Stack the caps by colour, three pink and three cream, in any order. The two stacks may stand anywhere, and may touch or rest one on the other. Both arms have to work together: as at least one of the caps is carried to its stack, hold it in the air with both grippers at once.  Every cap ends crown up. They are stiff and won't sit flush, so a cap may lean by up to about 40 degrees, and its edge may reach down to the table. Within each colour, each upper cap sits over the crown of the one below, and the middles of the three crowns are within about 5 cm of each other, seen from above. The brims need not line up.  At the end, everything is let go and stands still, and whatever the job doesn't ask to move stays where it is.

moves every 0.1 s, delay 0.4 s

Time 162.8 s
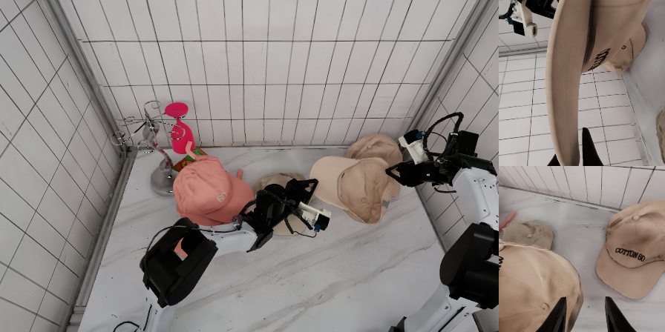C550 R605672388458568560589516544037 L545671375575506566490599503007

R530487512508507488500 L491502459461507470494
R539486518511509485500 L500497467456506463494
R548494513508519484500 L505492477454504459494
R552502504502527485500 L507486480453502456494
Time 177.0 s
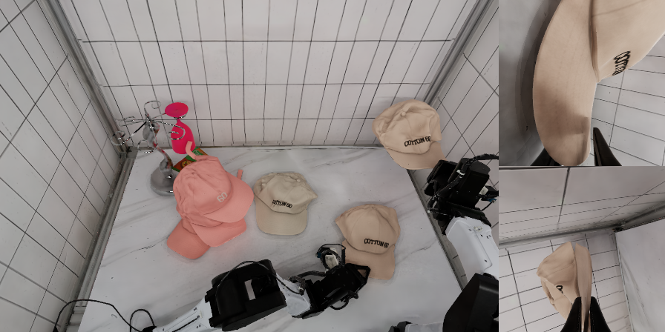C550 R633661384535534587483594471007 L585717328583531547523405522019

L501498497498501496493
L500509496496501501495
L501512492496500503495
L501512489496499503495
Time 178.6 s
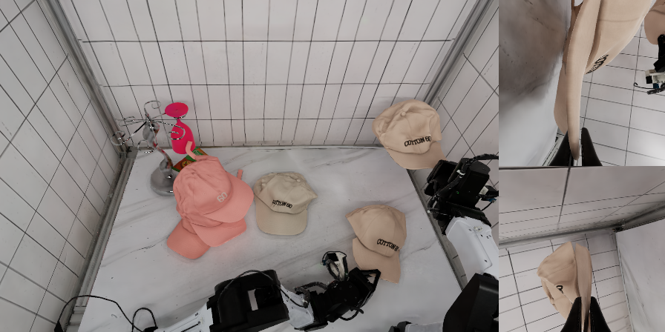C550 R633661384535534587483594471007 L588706323583514553504402519005

L501514497497501504496
L500515498497501504496
L499515498497501504496
L499515498498501504496
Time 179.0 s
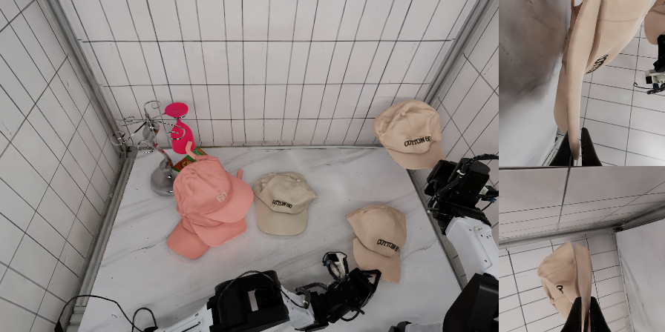C550 R633661384535534587482594471007 L589706323583514554504402519005

L499513498498501504496
L499513498499501504496
L498513498499501504496
L498513498499501504496
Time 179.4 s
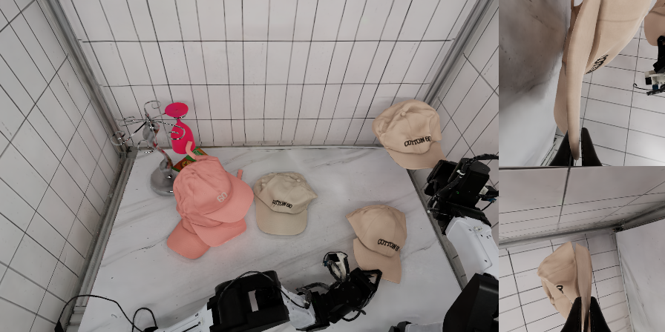C550 R633661384535534587482594471007 L589706323583514554504402520005

L498512498499501504496
L498512498499501504496
L498512498499501504496
L498512498499501504496
L498511498499501504496
L498511498499501504496
L498511498499501504496
L498510498499501504496
L498510498499501503496
L498510498499501503496
L499509499499501503496
L499507499
L499505500
L500505499
L500505499
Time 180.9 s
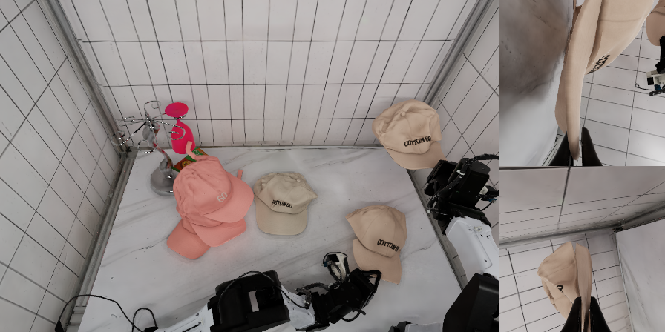C550 R633661384535534587482594471007 L589707323583515554505402521006

L500505499
L500505499
L500505500
L500504500
L500504500
L500504500
L500504500
L500504500
L500504500
L498503499500498502495
L496501498500497501495
L495500498500496501495
L494499497501495501495
L492504497501495505540
L491509498501496508540
L494498501503496505527
L502472507506496498500
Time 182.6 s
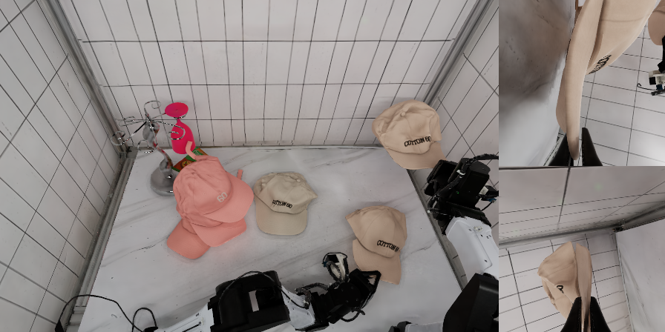C550 R633661384535534587482594471007 L589708323583516553505402521006

L500477507507497501500
L498482507507498504500
L496487506507498507500
L495492506507498509500
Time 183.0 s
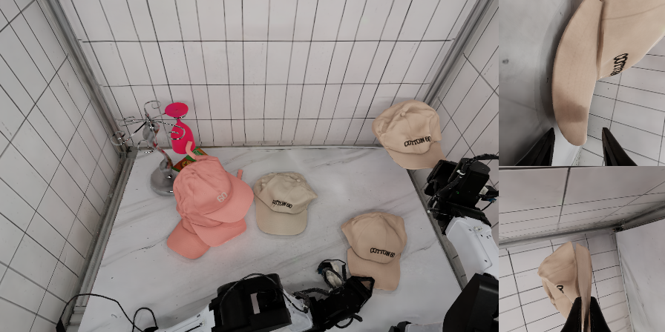C550 R633661384535534587482594471007 L585720320580531551520405525044

L486491501507498507500
L477489494506498505500
R496496491 L469488489506497503500
R492492482 L469485487507496501500
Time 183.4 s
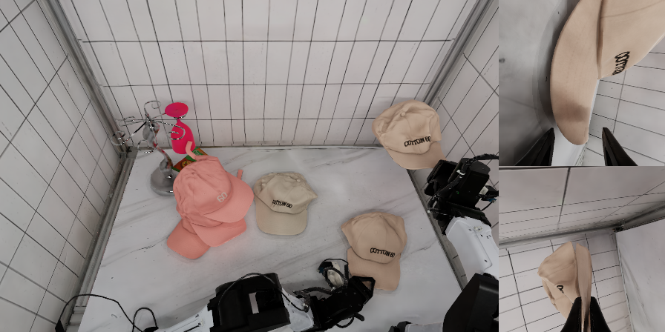C550 R633661384535534587482594471007 L585720319579535550526407524044

R487488465497499500493 L469475490511498502500
R482487449494498500493 L468464493515500503500
R484504437483490501493 L471458508529508509500
R488526432471482501493 L477453523542515513500
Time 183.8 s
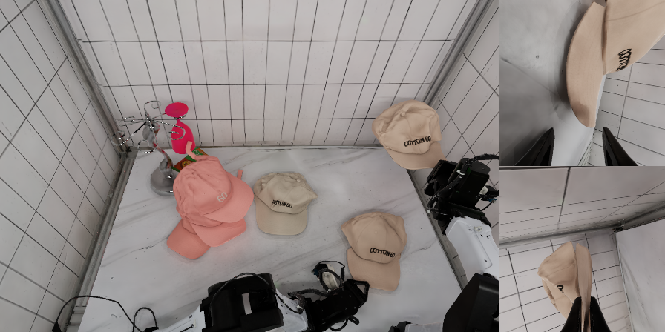C550 R633660383535533587483594471007 L578720315578539549531408524045

R485554433466470503493 L483448534554522514500
R473568436466459506493 L484444543562524514500
R454568438481451509493 L483439546568525512500
R440560440497446512493 L485433545572525511500
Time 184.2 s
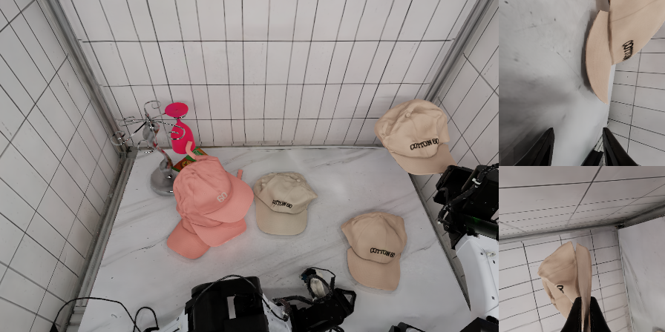C550 R632652367532537587486593466007 L567720310578545544547412507045

R441550447516453511493 L485426542575524508500
R448537454532461511493 L485420541577524505500
R461529466539475507493 L482408543570520498500
R474524475542485504493 L480397547563515492500
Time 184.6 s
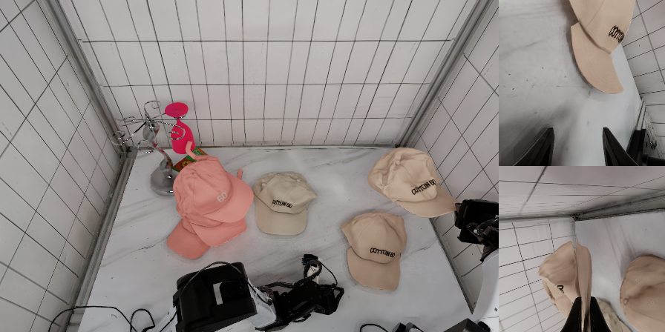C550 R632671347504559580497581441007 L557721317580546537559435453045

R480522486534491501493 L486389544550509484500
R484518493526493499493 L495384539541505479500
R487504499518494498493 L507392530533502476500
R489497500513495499493 L512404525529500477500
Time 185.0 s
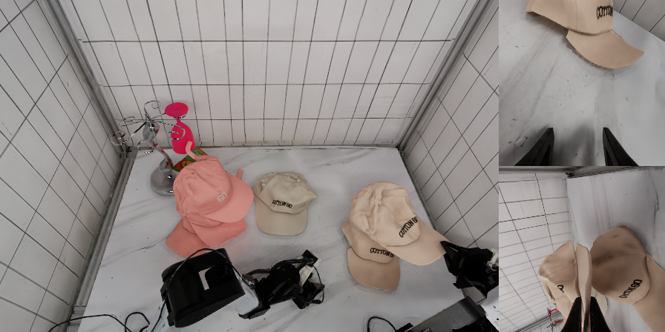C550 R625688332481537591499592462007 L544722325580550533549478416045

R488493500509496502493 L515412523526498477500
R486496498506497505493 L514414524525496477500
R485498498505497507493 L515412526524495476500
R484499497504497508493 L515411527524494475500
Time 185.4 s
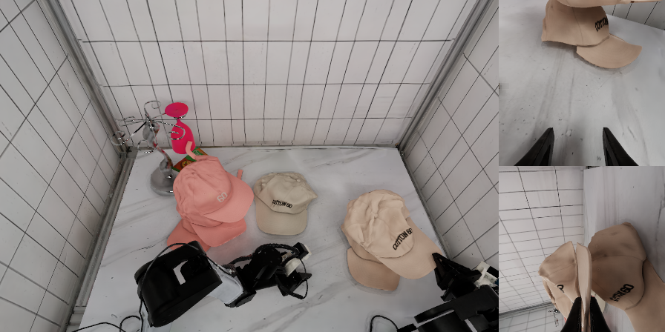C550 R624693331478523595505597478007 L539715329583546531540489409045

R486499498503498508493 L514414526523494475500
R491499498502498506493 L514422523521494477500
R494499499501499505493 L513434519517496479500
R498499500 L511449513513497483500
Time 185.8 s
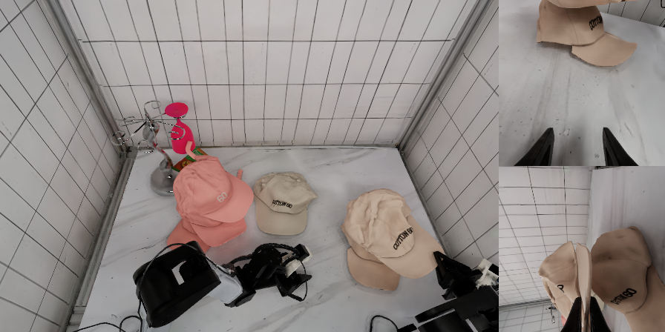C550 R623692331477519595506598482007 L539713328584545531538492408045

L508462508509499486500
L505472504507499489500
L505476502505500490500
L504480501504500492500
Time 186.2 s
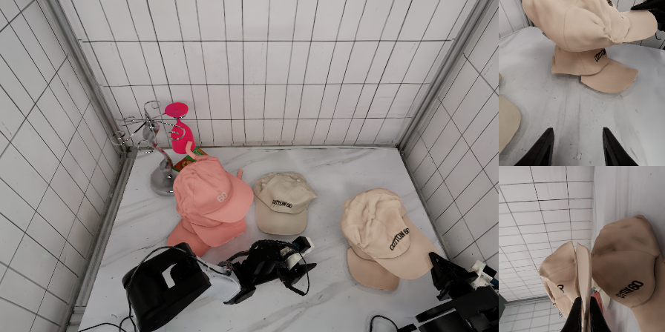C550 R620692331474516595501599484007 L542701333587532539541499409045

L503485500503501494500
L502490500502501496500
L501495499
hold
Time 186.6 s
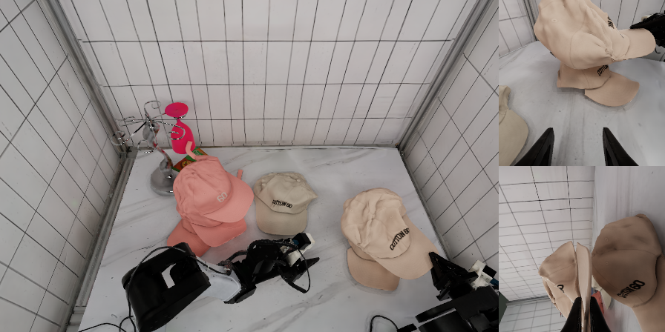C550 R620692331474516595501599484007 L543696335588525541542501409045

hold
L500503499
L500503499
L500503499
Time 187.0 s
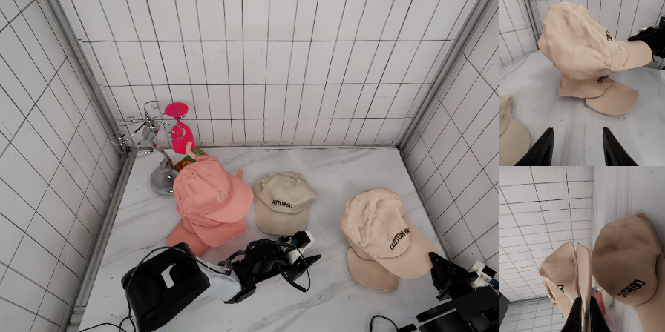C550 R620692331474516595500599484007 L543693335589520542542501409045

L500503499
L500503499
L500503499
L500502499
L500502499
R504508497499502500493 L500503499
R508515494499504500493 L499502500
R511520492499505500493 L499502500
R509520492499505499493 L499502500
R504516495500503498493 L499502500
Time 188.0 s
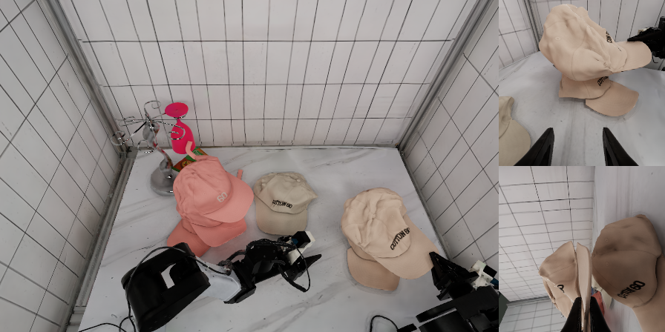C550 R621692331474516595500599484007 L543693335589520542542501409045

R499514497
R497515498
R497515498
R497512498
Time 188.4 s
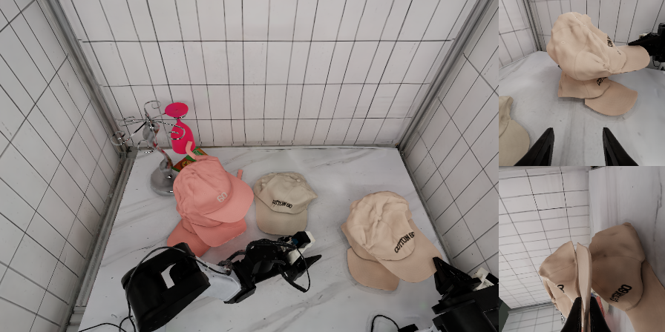C550 R625697329480516597498599483007 L543693335589520541542501409045

R496511498
R495511498
R495512498
R495510498
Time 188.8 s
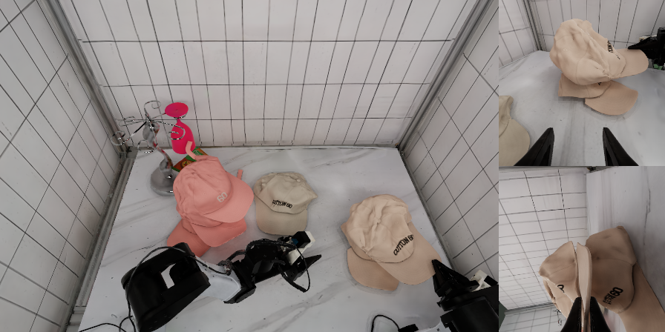C550 R626701329480516597499599483007 L543693335589521541542501409045

R496508498
R495506498
R495505498
R494505498
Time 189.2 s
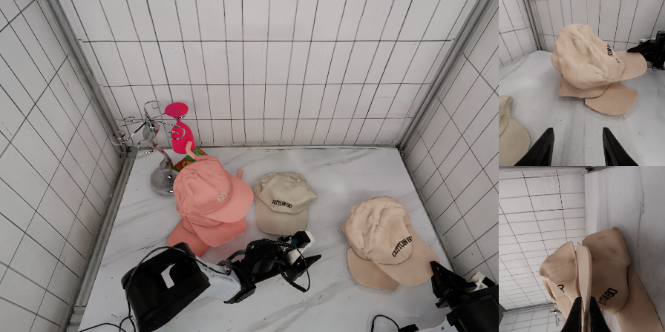C550 R626703329480516597499599483007 L543693335589521541542501409045

R494505498
R494505498
R496503499
R498502499
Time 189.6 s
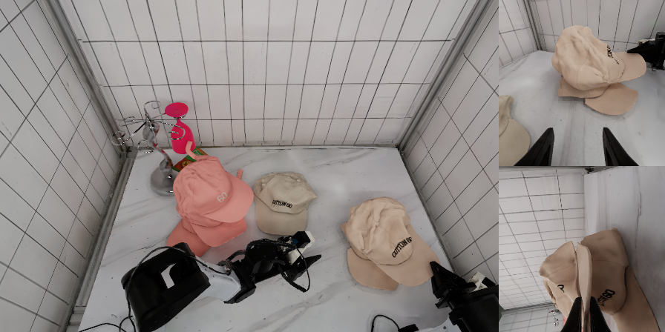C550 R626703329480516597500599484007 L543693335589521541542501409045

hold
hold
hold
hold
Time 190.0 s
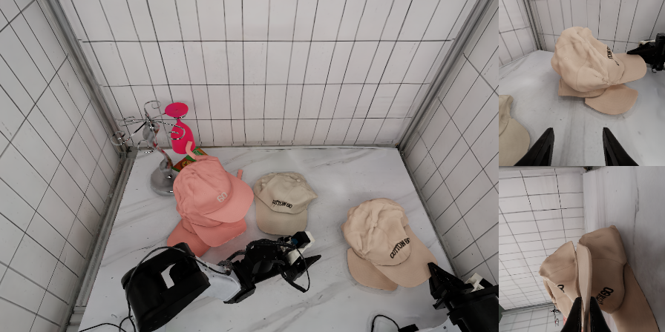C550 R625704328480516597499599483007 L543694335589521541542501409045

R500502502501500502493
R502504503503500503493
R503504504504500503493
R506502504505500502493
R508500505506499500493
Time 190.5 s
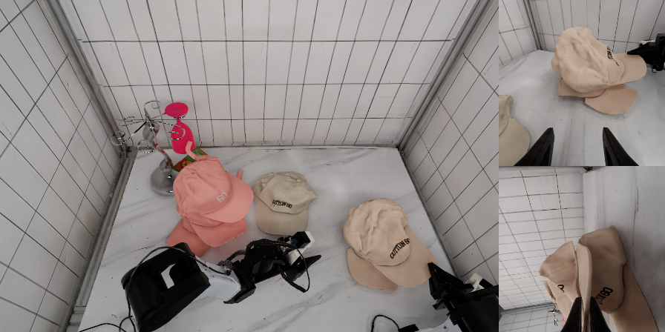C550 R625705328480516597499599483007 L543694335589521541542501409045

R507498505505499499493
R505497504504499498493
R503495504504499497493
R502495504503498497493
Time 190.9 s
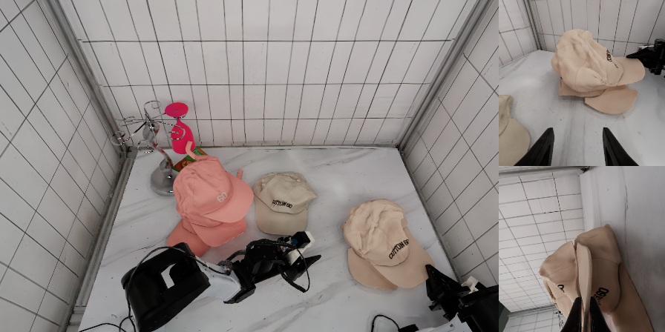C550 R625708328481513597493599485007 L543694335589521541542501409045

R501495503502498498493
R501494503502498498493
R501495503502498498493
R501495503502498498493
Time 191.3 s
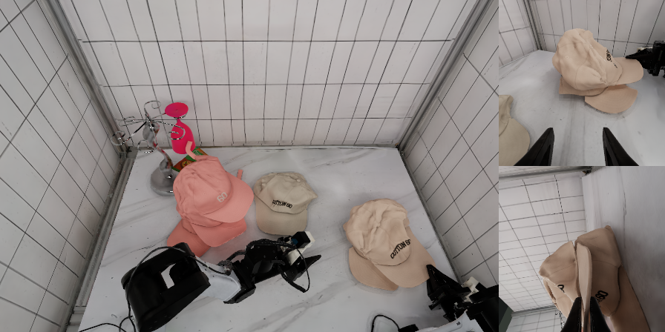C550 R626709329482511598492599487007 L543694335589521541542501409045

R501495502
R500496501
R501497501
R501498501
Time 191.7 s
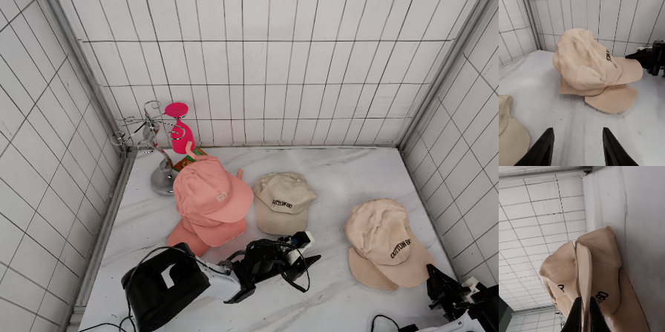C550 R626708329481511598494599488007 L543694335589521541542501409045

hold
hold
hold
hold
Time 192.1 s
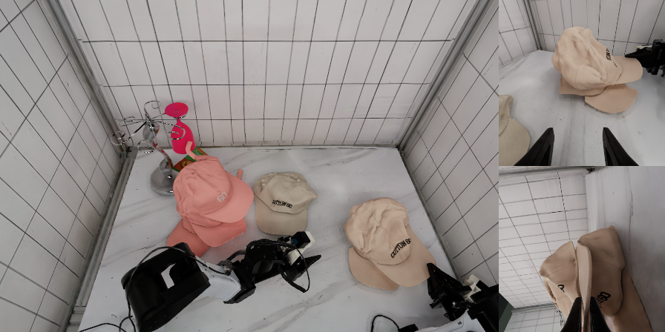C550 R626707329480510598495599489007 L543694335589521541542501409045

R500500500500500500509
hold
hold
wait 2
R500502500498500500500
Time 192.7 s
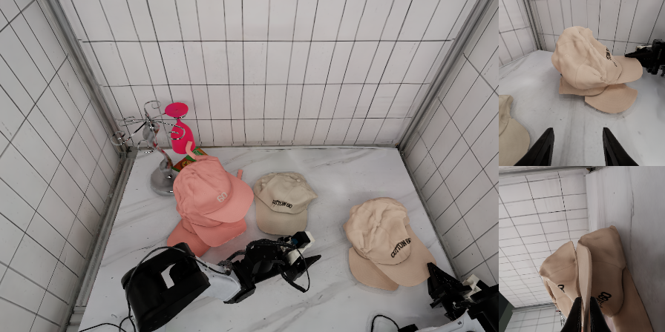C550 R626707330480510598494599489007 L543694335589521541542501409045

R500505500496500500500
R500508500493501501500
R498512499490501501500
R496517498488502502500
R496519498487502503500
R497521498486502502514
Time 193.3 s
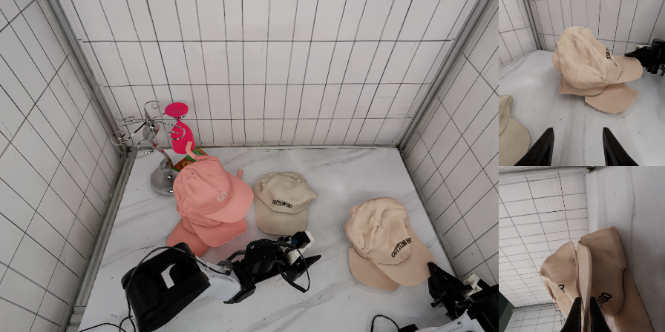C550 R627707330479510597495599488008 L543694335589521541542501409045

R499521498485502501500
R500521498484502500496
R500520498485502500495
R499519497486502500495
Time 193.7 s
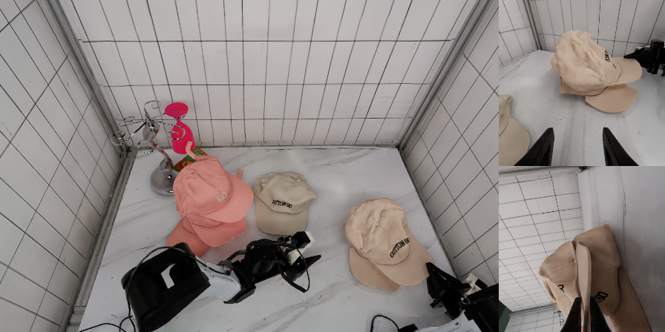C550 R626710330479517596492598481013 L543694335589521541542501409045

R499519497487503501500
R500517497487503500500
R500517497488503501500
R500518496488503501500
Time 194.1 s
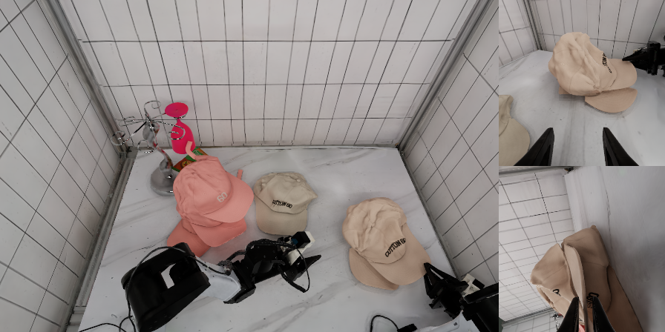C550 R625713331479525594491596472014 L543694335589521541542501409045

R500518495488503502500
R499517495489503502500
R499515495490503502500
R500514495491503501500
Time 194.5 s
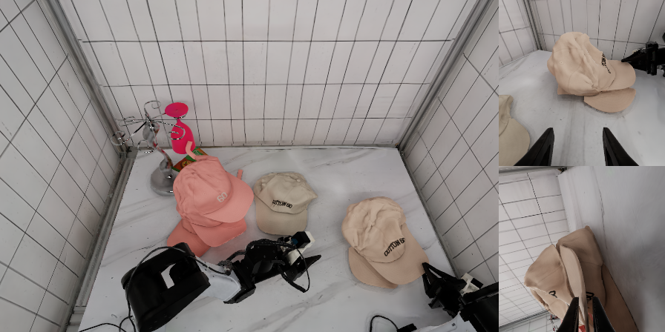C550 R625713331479529593492595469012 L543694335589521541542501409045

R499513495492503501500
R499512496493502501500
R498509497495502501500
R498506497496501501500
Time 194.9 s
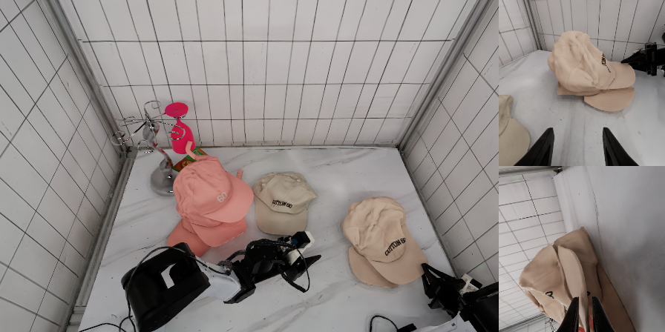C550 R625715331479532593491594466012 L543694335589521541542501409045

R498504498
hold
hold
hold
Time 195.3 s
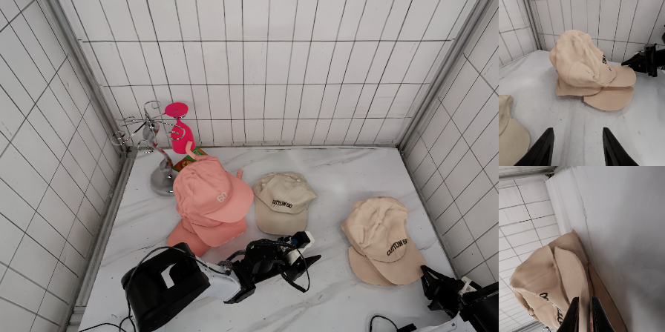C550 R625717330481537591490591461012 L543694335589521541542501409045

hold
hold
hold
R500498501
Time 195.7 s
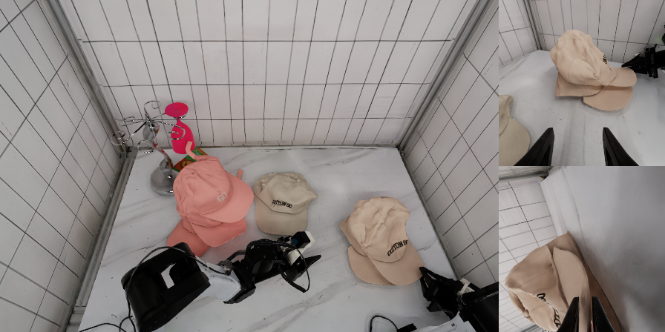C550 R625718329481538590489591459012 L543694335589521541542501409045

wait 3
R500498501501500499505
R500498501501500499505
hold
R502499500
R502499500
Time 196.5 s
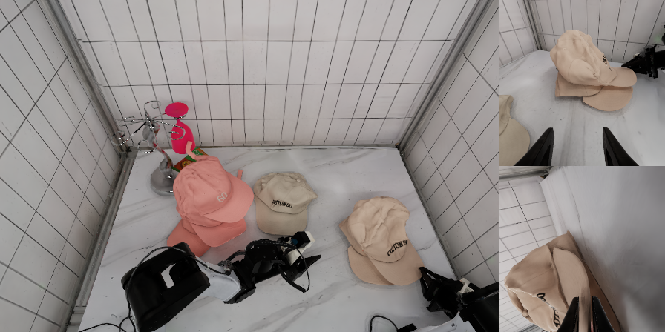C550 R625718330481538590490591459013 L543694335589521541542501409045

hold
R501499500501500500506
R501499500501500501506
hold
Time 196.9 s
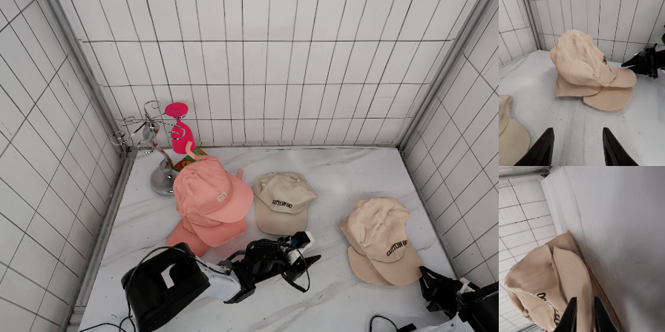C550 R625718330481538590491591460016 L543694335589521541542501409045

hold
hold
hold
R500500500500500501509
R501501500500500501509
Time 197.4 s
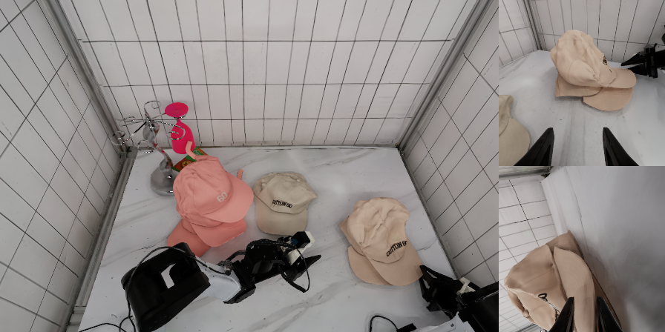C550 R625718330481538591491591460021 L543694335589521541542501409045

R501501500500500500505
hold
hold
hold
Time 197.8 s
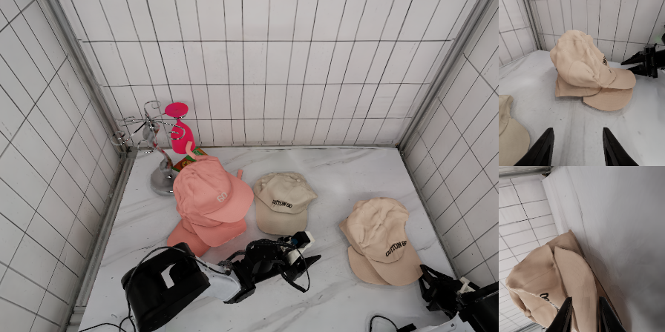C550 R625717330480537591490591460030 L543694335589521541542501409045

R500500500500500500509
R500500500500500500509
R500500500500500500505
hold
hold
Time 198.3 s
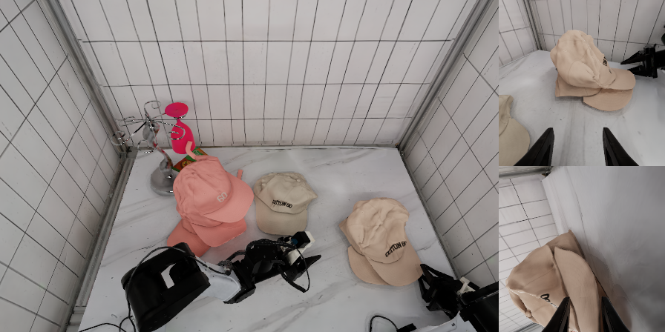C550 R625718330480537591490591460034 L543694335589521541542501409045

hold
R500499493
R501498486
R500497474
R496496467
R489497475500497502500
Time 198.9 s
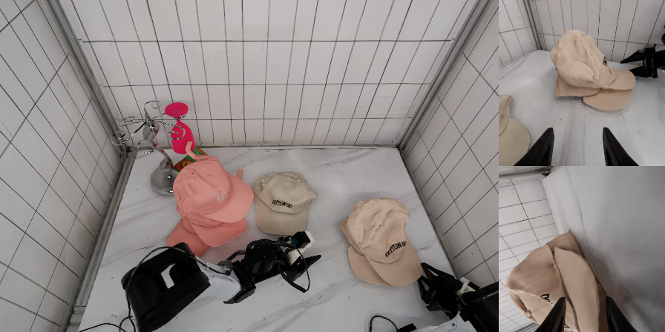C550 R625718330480537591490591461038 L543694335589521541542501409045

R480485483502494499500
R476474488504492496500
R481464487506493492500
R485458486507494490500
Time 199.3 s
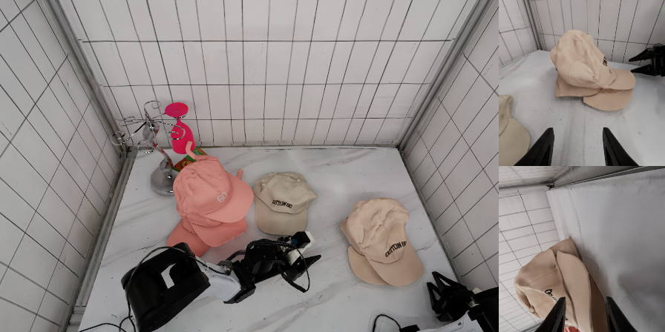C550 R631717320487537592491592461038 L543694335589521541542501409045

R483468492505495494500
R483480497503496499500
R484490500501496502500
R488494500500498503500
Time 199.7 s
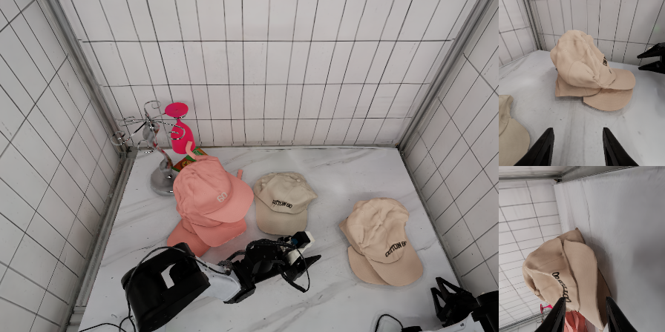C550 R629709316485534593502594466038 L543694335589521541542501409045

R491496500500498503500
R492496500500499504500
R493497500500499503500
R495499500
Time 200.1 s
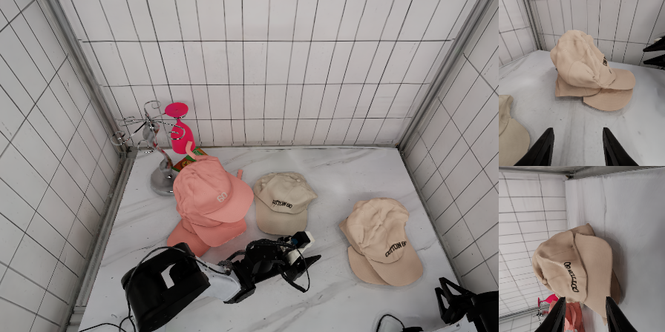C550 R626705315484532593507595469038 L543694335589521541542501409045

R497500500
R498501500
hold
R499501500
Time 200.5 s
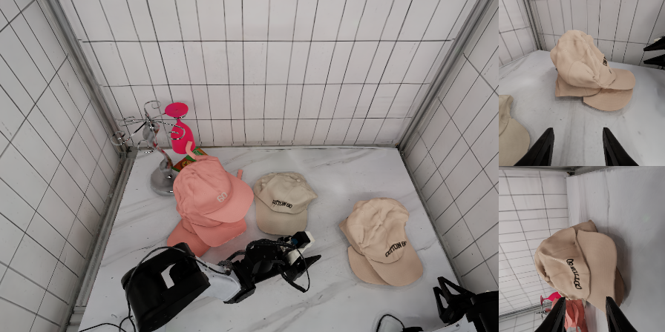C550 R625703315483531593505595469038 L543694335589521541542501409045

R499501500
hold
L496506507499499501500
L492513514
L489520525494494506500
L489527531489490512500
L492530528483485521500
L494528526479480527500
